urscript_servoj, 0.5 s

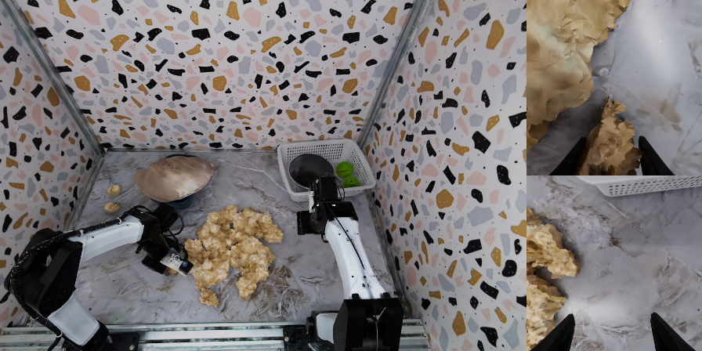R joints 0 73 61 -55 0 0, 287 -306 165, 38 -1 -92, -1 -100 1, 66. L joints -29 98 56 -49 11 91, 224 146 30, -12 -15 -98, -87 50 3, 46. Camera -130 -106 930, 63 -6 -78, -5 -100 4
servoj([-0.0067, 1.2753, 1.0583, -0.9632, -0.0040, 0.0030]) # right
rq_move(69) # right
servoj([-0.4991, 1.7186, 0.9743, -0.8620, 0.1914, 1.5955]) # left
rq_move(127) # left

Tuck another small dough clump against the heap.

rq_move(72) # right
servoj([-0.9252, 1.7405, 1.2871, -1.0624, 0.1878, 1.2813]) # left
rq_move(130) # left
